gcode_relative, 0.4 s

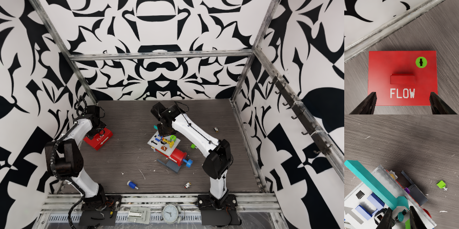R 306 -46 208, 27 9 -96, 27 -96 -1, 21. L 385 420 108, 27 41 -87, 84 -54 0, 71. Camera -133 -87 921, 62 1 -78, 0 -100 -2

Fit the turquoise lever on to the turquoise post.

T1 G91 G1 X0.5 Y-0.6 Z-3.1 A0.0 B0.0 C0.0 S0.0
T2 G91 G1 X0.0 Y0.0 Z0.0 A0.0 B0.0 C0.0 S71.6
